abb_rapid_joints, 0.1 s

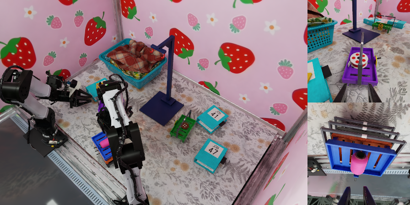R joints 59 102 94 -84 -17 64, 125 -7 170, -27 13 -95, -12 -99 -10, 20. L joints 34 73 10 7 74 54, 236 273 87, 68 -70 -21, -71 -70 1, 30. Camera -173 -534 1025, 49 43 -76, 65 -76 -1
T_ROB_R: MoveAbsJ [58.9,102.0,93.6,-83.6,-16.9,64.2], vmax, fine, tool0;
T_ROB_R: g_MoveTo 20.3;
T_ROB_L: MoveAbsJ [34.4,73.2,10.2,7.2,74.3,54.2], vmax, fine, tool0;
T_ROB_L: g_MoveTo 30.2;

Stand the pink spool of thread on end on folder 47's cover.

T_ROB_R: MoveAbsJ [60.1,103.9,93.6,-82.5,-13.3,72.5], vmax, fine, tool0;
T_ROB_R: g_MoveTo 20.8;
T_ROB_L: g_MoveTo 29.9;
